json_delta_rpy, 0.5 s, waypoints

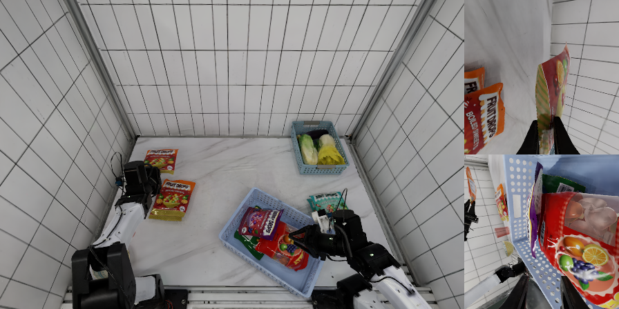R 160 -148 126, 35 73 -59, -27 -53 -81, 36. L 403 350 167, 86 3 -50, 50 2 86, 12. Camera -126 55 890, 65 0 -76, 0 -100 0

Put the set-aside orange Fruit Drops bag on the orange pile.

{"right": {"rotation": {"roll": 0.0, "pitch": 0.1, "yaw": 0.0}, "grip": 0.39}, "left": {"position": {"x": -81.6, "y": -38.9, "z": -29.5}, "rotation": {"roll": -0.6, "pitch": 5.0, "yaw": -1.3}, "grip": 0.00}}
